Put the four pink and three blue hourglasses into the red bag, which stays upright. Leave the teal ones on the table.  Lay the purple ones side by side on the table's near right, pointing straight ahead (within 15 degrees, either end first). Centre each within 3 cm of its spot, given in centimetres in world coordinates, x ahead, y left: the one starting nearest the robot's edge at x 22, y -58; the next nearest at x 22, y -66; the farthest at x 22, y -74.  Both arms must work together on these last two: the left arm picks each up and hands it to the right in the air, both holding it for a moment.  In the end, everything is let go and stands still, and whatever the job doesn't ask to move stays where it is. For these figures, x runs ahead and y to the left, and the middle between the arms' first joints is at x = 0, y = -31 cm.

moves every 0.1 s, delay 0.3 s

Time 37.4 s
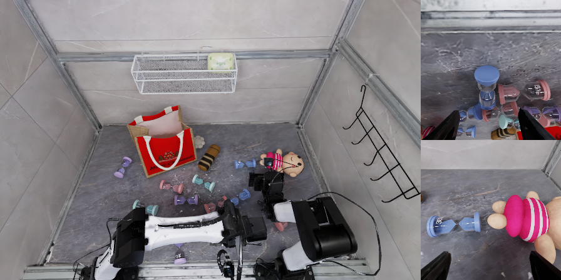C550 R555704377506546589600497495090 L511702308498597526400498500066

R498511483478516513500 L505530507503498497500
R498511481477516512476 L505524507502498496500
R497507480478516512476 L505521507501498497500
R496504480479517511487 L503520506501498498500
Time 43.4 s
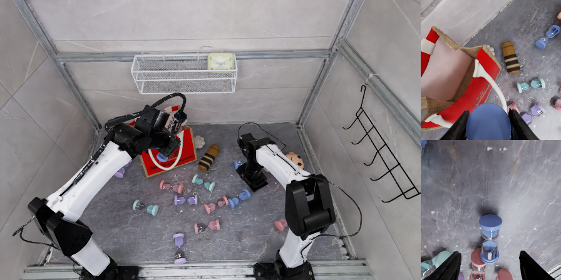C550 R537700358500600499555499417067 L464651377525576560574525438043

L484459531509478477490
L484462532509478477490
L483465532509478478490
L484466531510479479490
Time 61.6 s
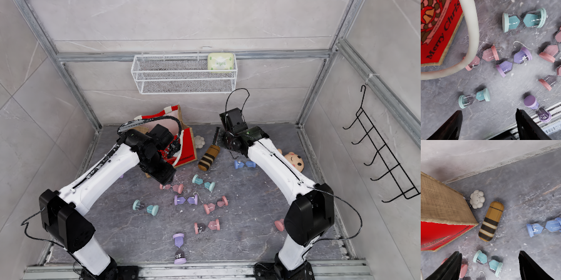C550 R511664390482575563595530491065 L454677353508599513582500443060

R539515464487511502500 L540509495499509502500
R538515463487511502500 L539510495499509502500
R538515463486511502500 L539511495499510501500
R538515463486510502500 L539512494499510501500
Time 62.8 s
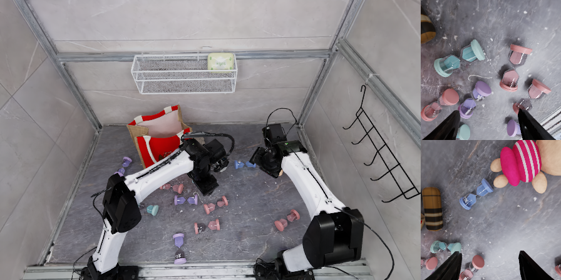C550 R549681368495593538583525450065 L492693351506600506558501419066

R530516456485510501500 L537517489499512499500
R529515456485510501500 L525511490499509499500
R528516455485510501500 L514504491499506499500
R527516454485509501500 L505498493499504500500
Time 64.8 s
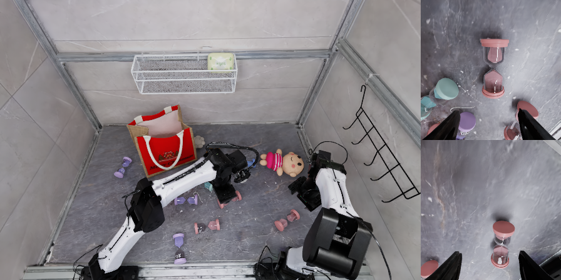C550 R584699340500600506555505417065 L509702347508600504542500409066

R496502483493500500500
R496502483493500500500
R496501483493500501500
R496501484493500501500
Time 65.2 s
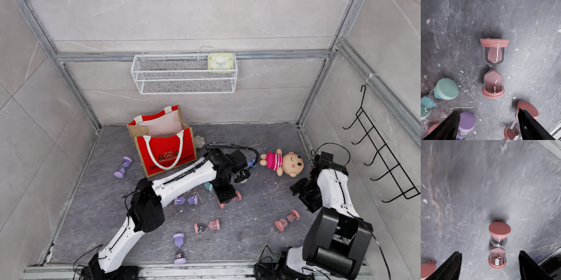C550 R586700339500600505555504416066 L509701347508600504542500409066

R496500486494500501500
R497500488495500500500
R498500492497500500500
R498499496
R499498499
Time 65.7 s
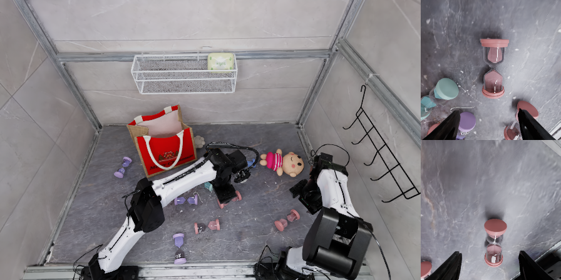C550 R585700336500600501555501416066 L509701347508600504542500409066

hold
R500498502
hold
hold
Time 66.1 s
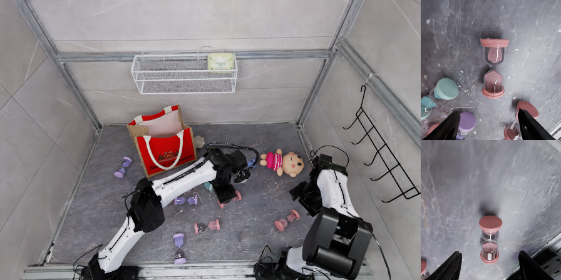C550 R585700334499600498555499416066 L509702347508600504542500409066

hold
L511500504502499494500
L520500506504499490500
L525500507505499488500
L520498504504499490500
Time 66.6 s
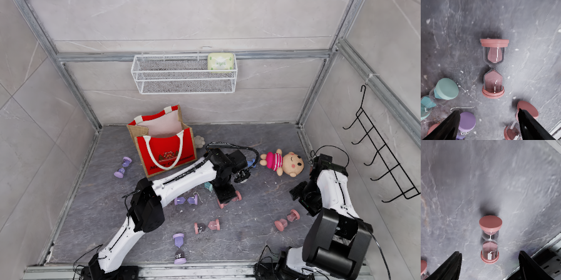C550 R585700334500600499555499416066 L509702347508600504542500409066

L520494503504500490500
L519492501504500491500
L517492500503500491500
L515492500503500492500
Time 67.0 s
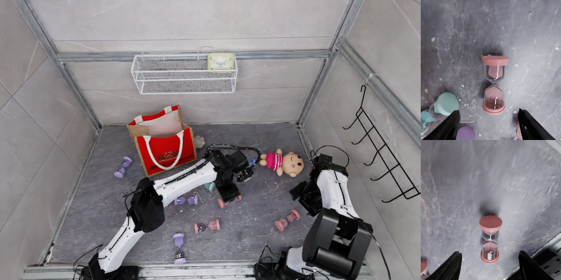C550 R585700334500600499555499416066 L515704350516598508543500410066

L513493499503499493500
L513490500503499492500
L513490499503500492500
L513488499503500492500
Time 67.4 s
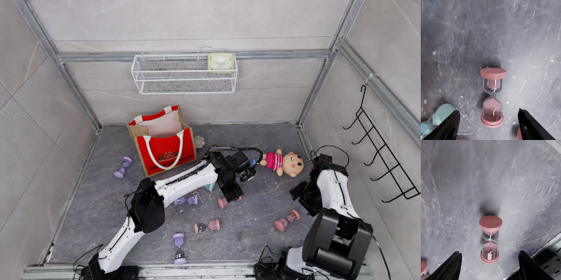C550 R585700334500600499555499416066 L519704352522597511543500410066

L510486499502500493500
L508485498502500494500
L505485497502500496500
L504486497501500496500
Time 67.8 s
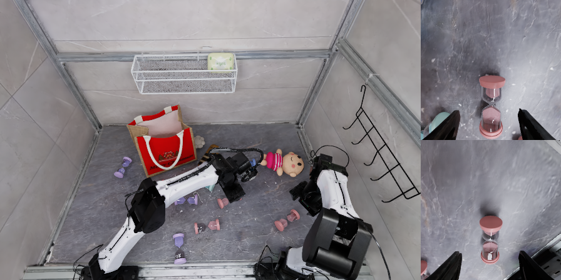C550 R585700335500600499554499416066 L522706352525596512543500410066

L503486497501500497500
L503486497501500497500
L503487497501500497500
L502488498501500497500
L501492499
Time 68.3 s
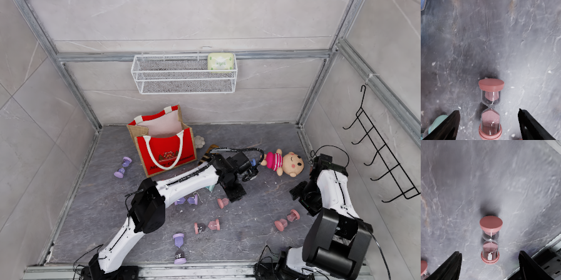C550 R585700335500600499554499416066 L523705352527596513543500410066

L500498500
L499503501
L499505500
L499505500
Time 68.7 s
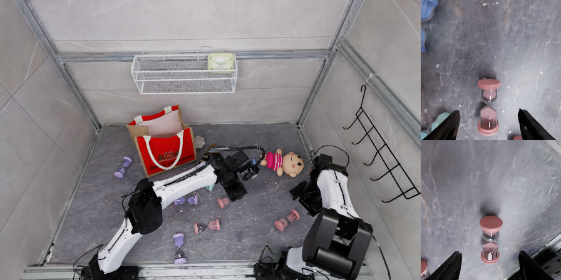C550 R585700335500600499554499416066 L523701352530594514543500410066

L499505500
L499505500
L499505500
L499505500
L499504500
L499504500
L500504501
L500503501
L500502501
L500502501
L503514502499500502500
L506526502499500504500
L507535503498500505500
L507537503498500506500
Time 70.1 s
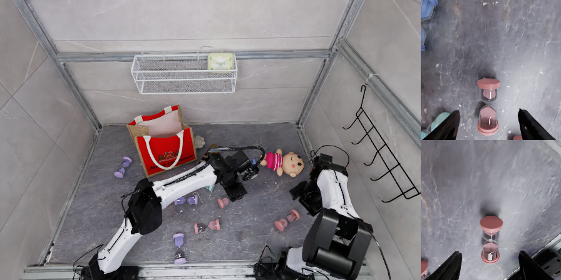C550 R585700335500600499554499416066 L523701352530594514543500410066

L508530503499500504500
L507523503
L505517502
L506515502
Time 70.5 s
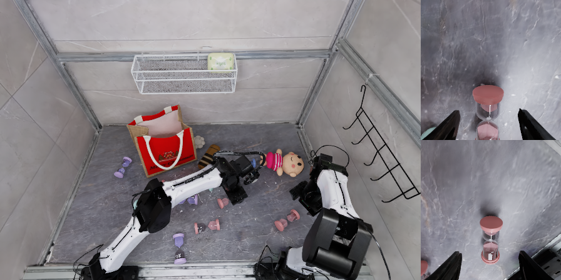C550 R585700335500600499554499416066 L525713352525596510543499410066

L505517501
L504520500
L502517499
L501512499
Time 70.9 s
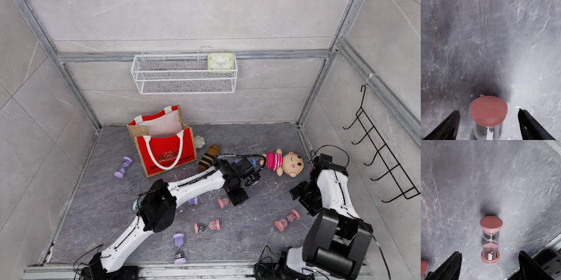C550 R585700335500600499554499416066 L526717353525596510543499410066

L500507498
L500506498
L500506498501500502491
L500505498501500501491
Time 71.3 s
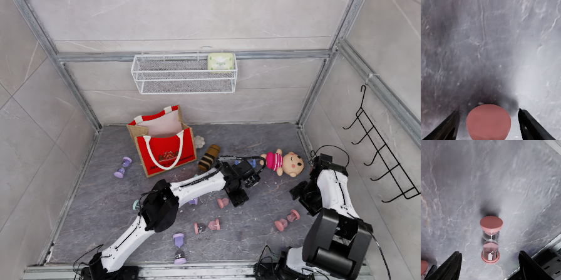C550 R585700335500600499554499416066 L527721354525596510543499410066

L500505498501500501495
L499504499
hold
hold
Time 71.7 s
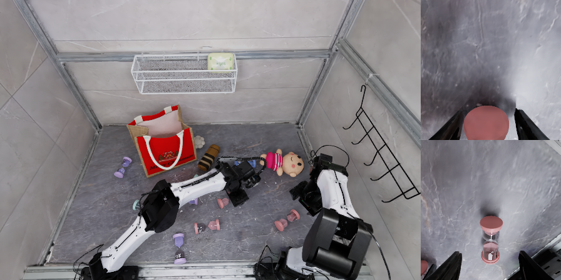C550 R585700335500600499554499416066 L527721353525596510543499410057

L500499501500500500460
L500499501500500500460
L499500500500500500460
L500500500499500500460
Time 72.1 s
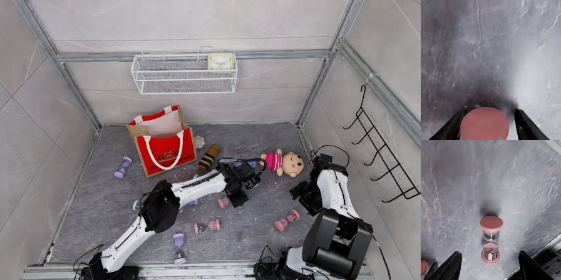C550 R585700335500600499554499416066 L527722353524596511543500410050

L500500500499500500460
hold
hold
L499484501
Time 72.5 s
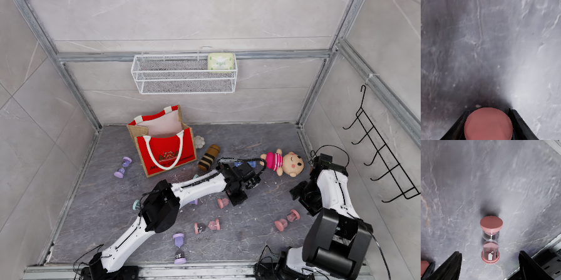C550 R585700335500600499554499416066 L527722353524596511543500410043

L499468501
L495449505501498499490
L489437509502496498490
L478438515502493497490
L471436522503490496490
L467435527505488494490
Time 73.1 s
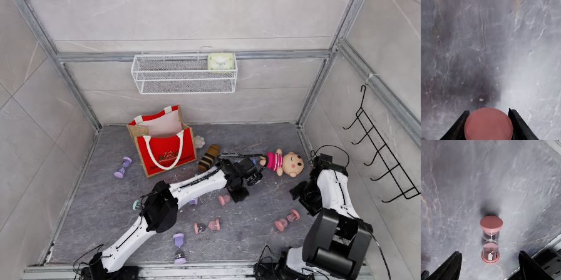C550 R585700335500600499554499416066 L528714354525596512543500410043

L469433529507488492490
L472434526508488490490
L474440523508489490490
L474445523509489490490
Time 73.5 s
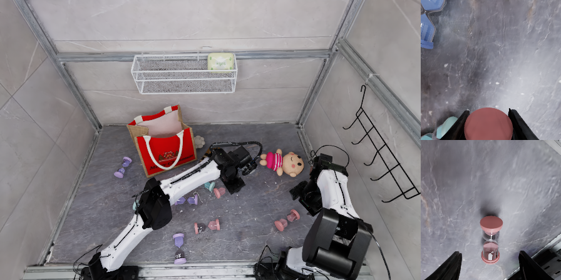C550 R585700335500600499554499416066 L521703360525596514551500414043

L475446525510489489490
L475445526511489488490
L475442527512489487490
L474440527513489487490
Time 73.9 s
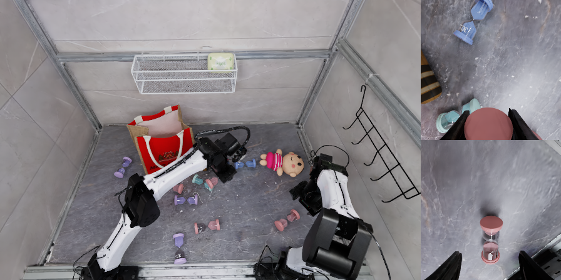C550 R585700335500600499554499416066 L514692365527594521559501419043

L474440526513489486490
L473441525514489486490
L472442525514489486490
L472441525515490485490
